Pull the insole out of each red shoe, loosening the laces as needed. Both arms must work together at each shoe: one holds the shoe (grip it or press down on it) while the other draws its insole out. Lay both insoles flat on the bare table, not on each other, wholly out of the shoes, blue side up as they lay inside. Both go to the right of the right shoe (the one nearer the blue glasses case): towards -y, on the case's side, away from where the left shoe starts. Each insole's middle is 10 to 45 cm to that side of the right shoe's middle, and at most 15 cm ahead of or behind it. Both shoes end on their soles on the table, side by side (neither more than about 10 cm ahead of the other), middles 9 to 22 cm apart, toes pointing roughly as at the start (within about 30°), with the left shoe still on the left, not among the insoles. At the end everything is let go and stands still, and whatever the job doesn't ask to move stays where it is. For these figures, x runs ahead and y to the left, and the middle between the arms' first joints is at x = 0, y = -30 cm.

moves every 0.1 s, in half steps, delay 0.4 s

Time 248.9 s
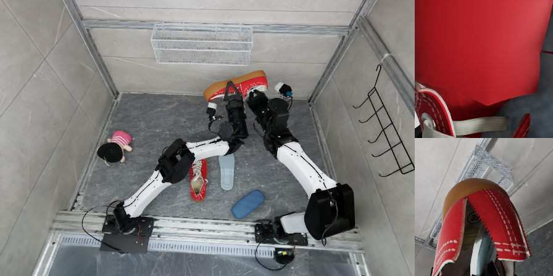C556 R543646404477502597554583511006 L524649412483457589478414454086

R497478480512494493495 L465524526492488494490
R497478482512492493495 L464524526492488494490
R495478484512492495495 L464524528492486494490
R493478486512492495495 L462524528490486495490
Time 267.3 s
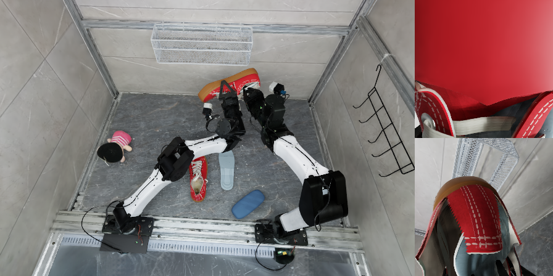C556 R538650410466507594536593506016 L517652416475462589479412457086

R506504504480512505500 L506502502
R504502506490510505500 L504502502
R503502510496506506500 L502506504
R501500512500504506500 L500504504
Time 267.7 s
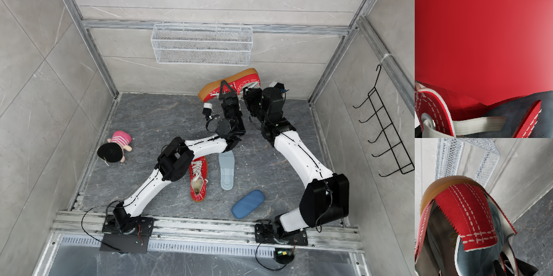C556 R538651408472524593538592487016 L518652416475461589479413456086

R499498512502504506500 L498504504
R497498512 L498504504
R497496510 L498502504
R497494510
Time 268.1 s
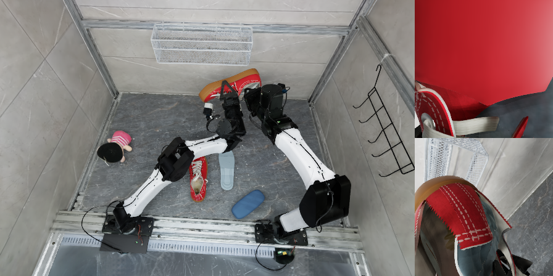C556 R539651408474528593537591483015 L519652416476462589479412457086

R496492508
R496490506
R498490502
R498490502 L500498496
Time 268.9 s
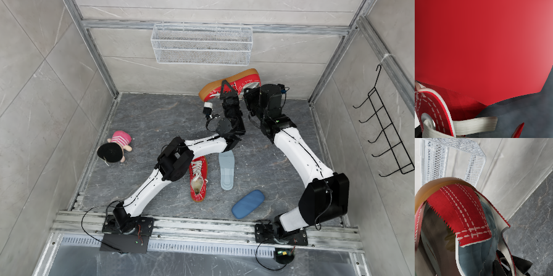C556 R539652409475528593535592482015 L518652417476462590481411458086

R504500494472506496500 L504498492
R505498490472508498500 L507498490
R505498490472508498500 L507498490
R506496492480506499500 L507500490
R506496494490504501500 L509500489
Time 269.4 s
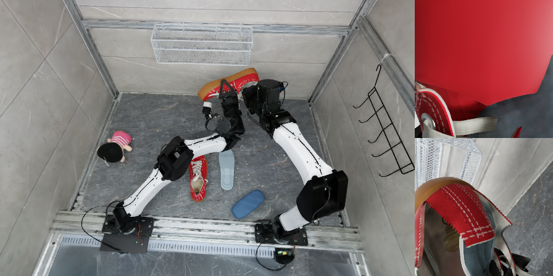C556 R538652410477537590537589472009 L517652418475462589481411457086

R506494496 L509500489
R506492496 L509500489
R506492496 L509500489
R506492496 L509500489
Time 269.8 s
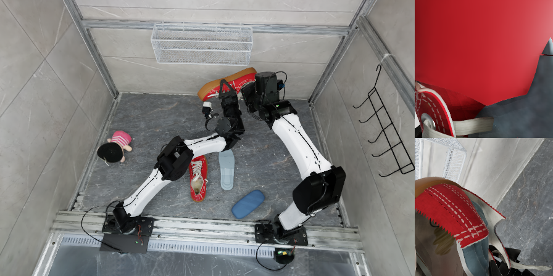C556 R538652409480549585538584461009 L517652418475462589481412457086

R504492496 L508500492
R504492498 L508500492
R504492498 L508500492
R504492498500502500491 L508500492
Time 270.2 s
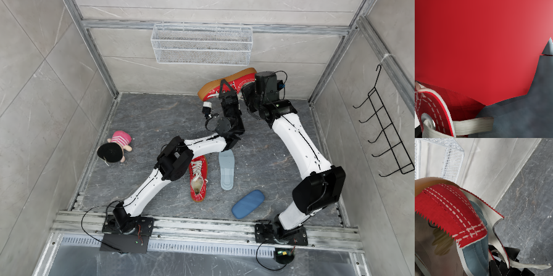C556 R538652409480549585537584460009 L517652418475462589481412457086

R504494498496502500491 L508500492
R504498498 L506500494
R502498500494500500500 L504500496
R500498502494500502500 L502500496
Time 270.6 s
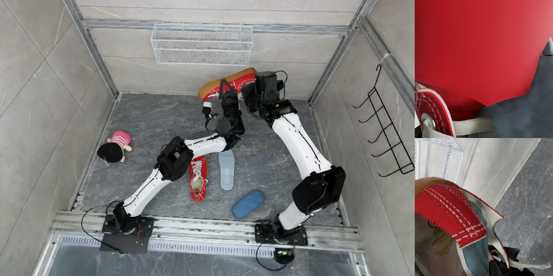C556 R538652409480549585537584460004 L518652417476462589481412457086

R500498502494500502497 L502500496
L502500496
L502500496
R498496502 L502500496
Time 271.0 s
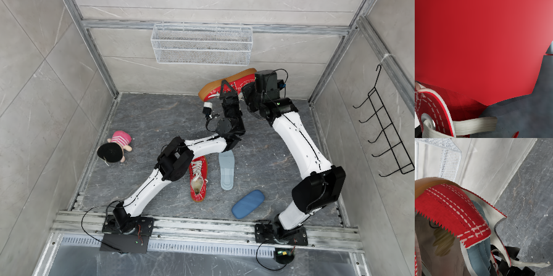C556 R539652408481552583537582457004 L518652417476462589481412457086

R500496502 L502502496
R500496502
R498496504
R498496504 L502502496
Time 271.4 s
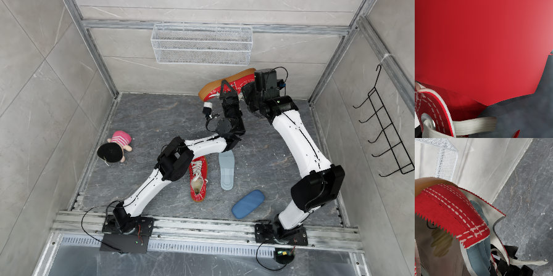C556 R539652408481554582537581455004 L518652417476462589481411457086

R498496504 L502502498
R500500500500500506497
R500502498498502508497
R500504494499502512497
R500506492497504514497
R501510488497504516497
R501510486497504516497
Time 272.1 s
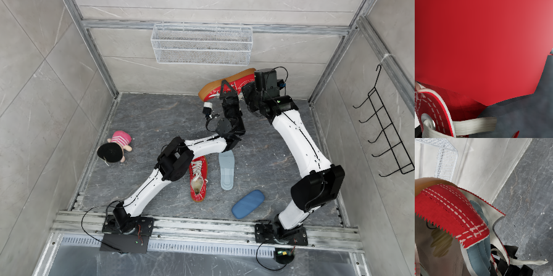C556 R539652408482554582537581455003 L518652417476462589481411457086

R501512482497504518497
R499514480495502518497
R499516478495502518497
R497518476493502518497
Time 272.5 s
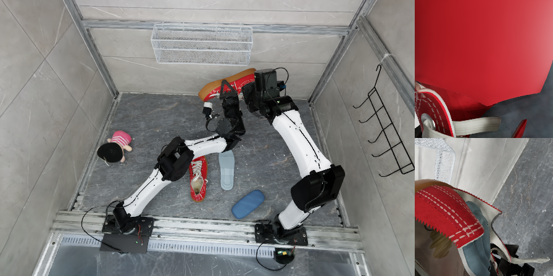C556 R539652407481553582531583453003 L518652417476462589481411457086

R497518478495500514497
R495516480495498510497 L494500502
R495516482494494506497 L494502504
R495516482494494504497 L492502504
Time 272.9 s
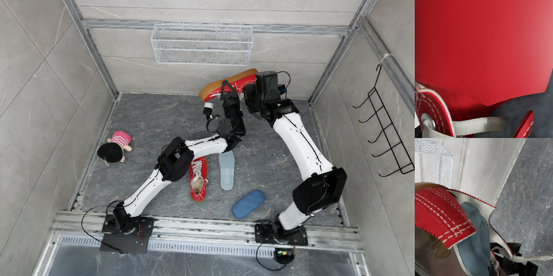C556 R539652407481552583523585453004 L519652416477462589481411457086

R495516482494494504497 L494502504
R495516482494494504497 L494500504
R495514484494494504497 L494498504
R495514484492492502497 L492498504
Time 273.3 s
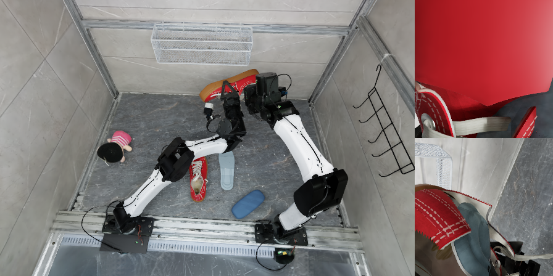C556 R539653406481551584520586452004 L519652416477462590481411458086

R493514486492492500497 L490498507
R491512488492492500497 L490498507
R491512488494494500497 L490500507
R491512488494494500497 L490498507
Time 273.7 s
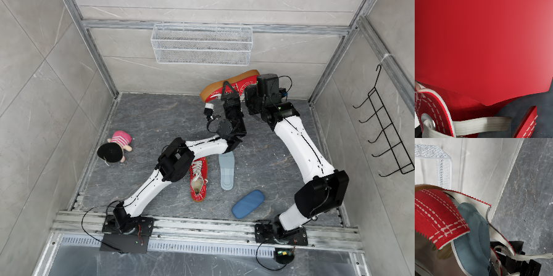C556 R540653406481550584518586453004 L520652415477462590481411458086

R491512488494494498497 L490500507
R493512490494494498497 L492500506
R493512486492496502497 L492498506
R495514482492498504497 L492500506
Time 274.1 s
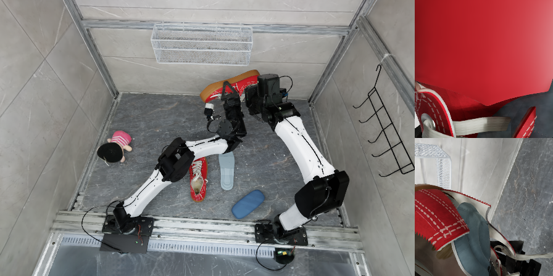C556 R540653406480550584518586453004 L520652415477462590481411458086

R495514478492500506497 L492500506
R494516474490500509497 L490500509
R494518474491500511497 L489500511
R492520472489500511497 L489500511
R490520473489500513497 L489500511
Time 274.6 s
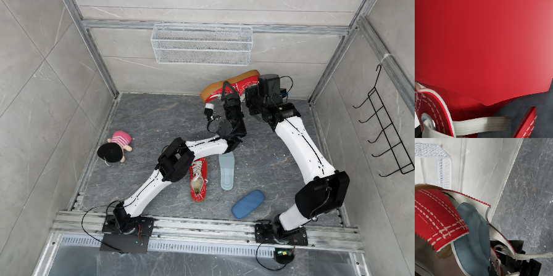C556 R540653405479550584517587453004 L520652415477462590481412458086

R488522471487500513497 L487500513
R486522475487498511497 L485500515
R486522475487498509497 L483500517
R487522477486496507497 L483500517
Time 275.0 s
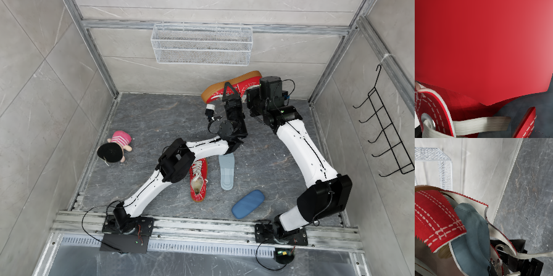C556 R541653404479548585513588454003 L521652414478462590480412458086

R487522477486496507497 L481500517
R485522477486496505497 L481502519
R485522479486496505497 L481502519
R485524479486496505497 L481502519
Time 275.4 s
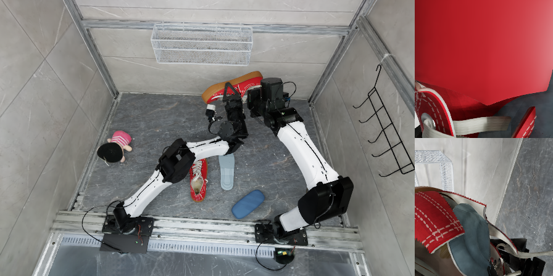C556 R541652403479547586510588454003 L522652413479462590480412457086

R485524479486496505497 L481502519
R485524481484496503497 L481502519
R487526485480498503497 L481502519
R485528487478500501497 L481502519
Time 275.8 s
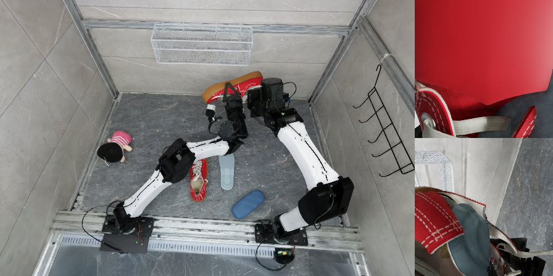C556 R541652403479547586510588454003 L522652413479462590480412457086

R485528491476502501497 L481502519
R486530495474504502497 L481502519
R486530497474506502497 L481502519
R488532499474508504497 L483502517
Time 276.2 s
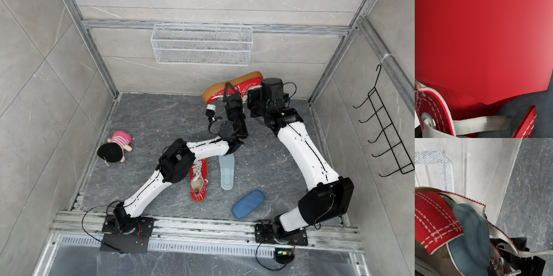C556 R541652403479548585510588453003 L522652413479461590479412457086

R492532500476512503497 L485500515
R494532500476514503497 L487500513
R496530502474516504497 L485500511
R500530500476516503497 L488498509
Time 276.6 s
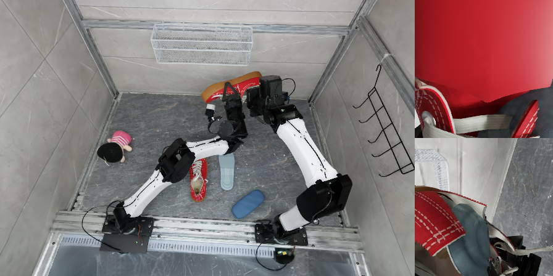C556 R540653403480552583512586450004 L521652414478462590480412457086

R502528498480516505497 L490498507
R504528496482518505497 L494500502
R506526496484516505497 L492500502
R506524498484516505497 L492500502
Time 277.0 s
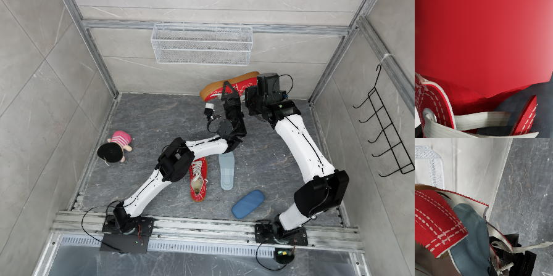C556 R539654404480556581513583446004 L520652416477462590481411458086

R504524498486516505497 L492498502
R504522498486516505497 L492498502
R506522498486516505497 L492498502
R506522498486516505497 L492498502
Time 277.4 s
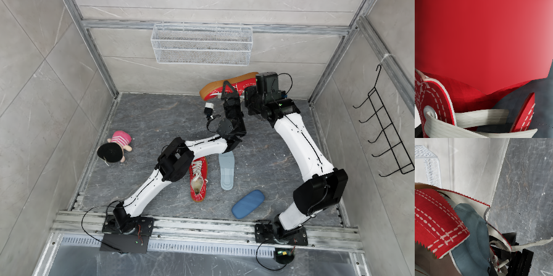C556 R539654404480556580512583445004 L520652416478463590482411458086

R504520498490512499497 L492498502
R502516498492508492497 L492498502
R502514498493504486497 L492498502
R502512496495500480497 L492498502
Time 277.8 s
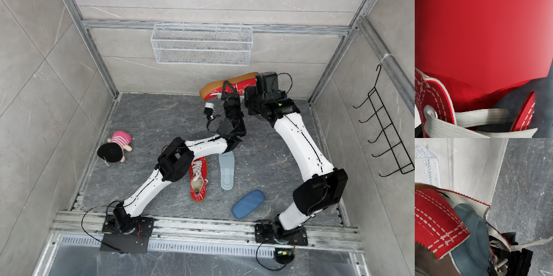C556 R539654404480557580512582444004 L520652416478463590482411458086

R502512496497498478497 L494500502
R502512496497498476497 L494500502
R502512496495498478497 L496502504
R504514494495500480497 L496502504
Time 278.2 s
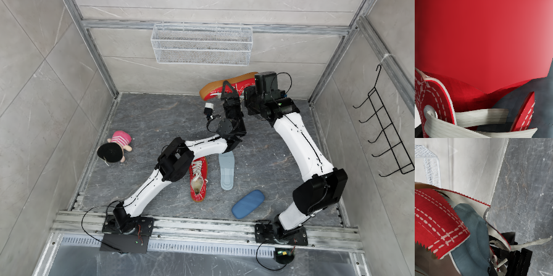C556 R539654404481557580515582445004 L519652416477462590480412458086

R504516494493500482497 L498504506
R504516492491502485497 L498506508
R503516490491502487497 L498506508496498504490
R501516488489502487497 L497506510496498506490
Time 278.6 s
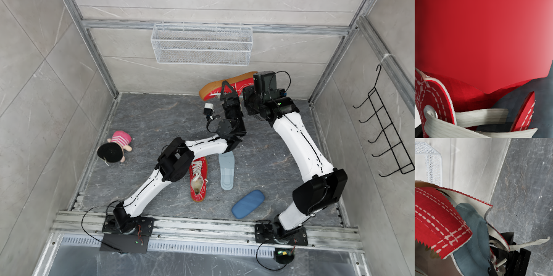C556 R538653403482558580520581445004 L519651415477461589478413456086

R502518492491502488497 L497508510496498506490
R500518492491502488497 L497508512496496506490
R500518494491502490497 L495508512494496506490
R500516494493502490497 L495506512494496506490
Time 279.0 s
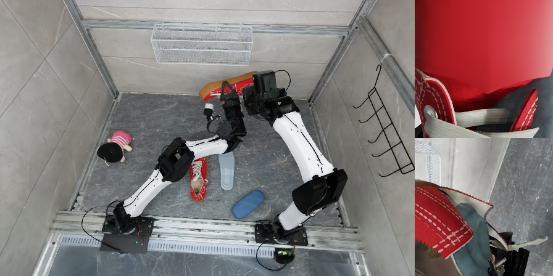C556 R538652402483559579521581445004 L519651415477461589477413456086

R500518494493502490497 L495508512494496508490
R500518496493502490497 L495508514494496508490
R500518496493502490497 L495508514494496508490
R500516496494502492497 L495506514494496508490
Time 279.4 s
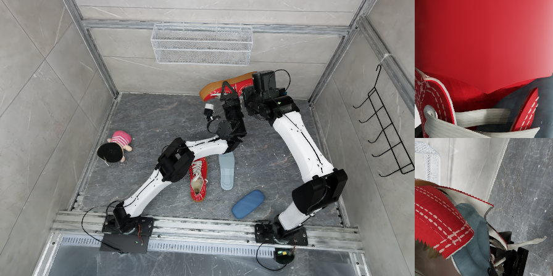C556 R538652402484559579522580444004 L519651414477461589477413456086

R500516496494502492497 L495506514494496508490
R500516496494502492497 L495506514494496508490
R500516496493500490497 L495506512494496508490
R502518496493504488497 L495506514494496508490
R502518496493506486497 L495506512494496506490
R502520496491510485497 L495506512494496506490
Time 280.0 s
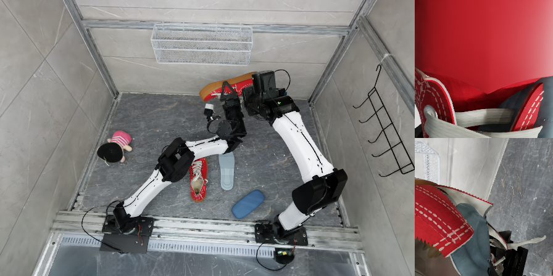C556 R538652402484560579522580444004 L519651414477461589477413456086

R502520496491512483497 L495506514494496508490
R504522496491512481497 L495506514494494508490
R504524498493514480497 L495506514494494508490
R506522500493514480497 L495506514493494510490
R510522501493516478497 L495508514493494510490
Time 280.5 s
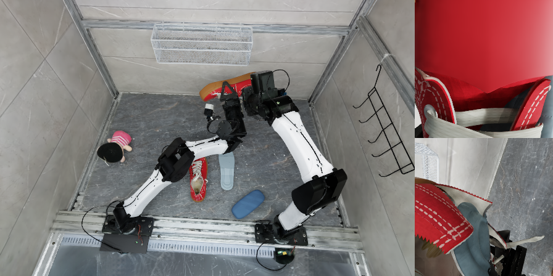C556 R538652401487561578522579442004 L519651414477461589476414456086

R512522503493516478497 L497508514493494512490
R514522505495518478497 L497508514493494512490
R516522507495516480497 L497508514493494512490
R517522509497514480497 L497508514491494515490
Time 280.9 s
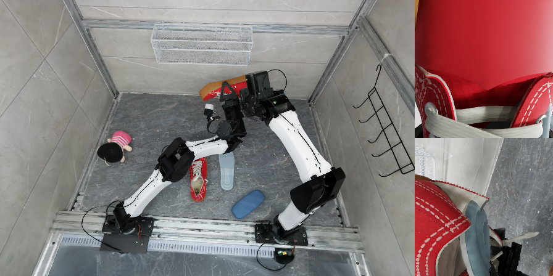C556 R537653400492563577522577440004 L519651414477460589474414455086

R519522509497512482497 L497508514491494515490
R519522509497512482497 L499508514491494517490
R519520509497510482497 L499508514491492517490
R519520509497510482497 L499506514491492517490
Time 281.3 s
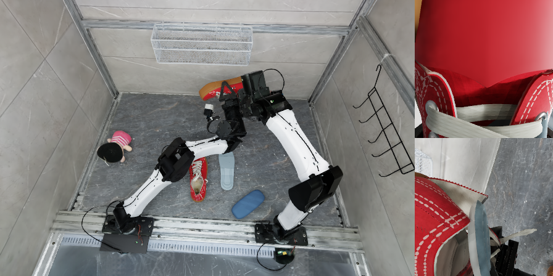C556 R536653399495564577522575438004 L519651414477460589473415455086

R519520509497510482497 L497506514491492517490
R519520511497510482497 L497506514491492515490
R519518509497510484497 L499506512493494514490
R521518509497510484497 L499506512493494514490
R520518507497510484497 L499506510493494514490
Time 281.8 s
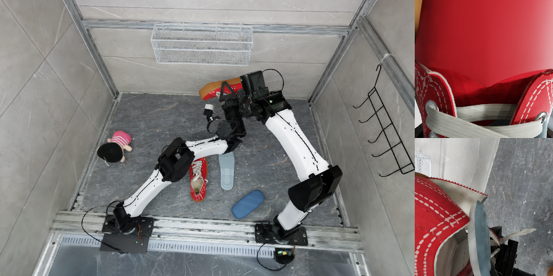C556 R536654399496564577522575438004 L519651414477460589473415455086

R520516507497510484497 L499506510493494514490
R520516505498516494497 L499506510493494514490
R520514503496522506497 L498504508493494512490
R518514501495526516497 L498504508493494512490
R518514499495528522497 L498504508493494512490
